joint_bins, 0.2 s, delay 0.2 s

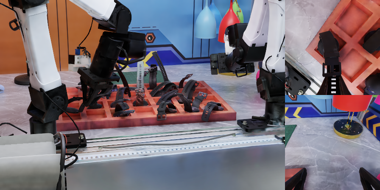R joints 4 89 19 46 11 3, 374 -318 82, 91 -15 -40, -14 -99 4, 96. L joints -63 81 48 -69 -18 -100, 124 181 75, 19 33 -92, 60 -79 -16, 19. Camera -1071 299 471, 93 -21 -30, -22 -98 0

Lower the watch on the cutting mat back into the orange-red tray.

128 128 128 128 128 128 255 128 130 125 132 128 128 38
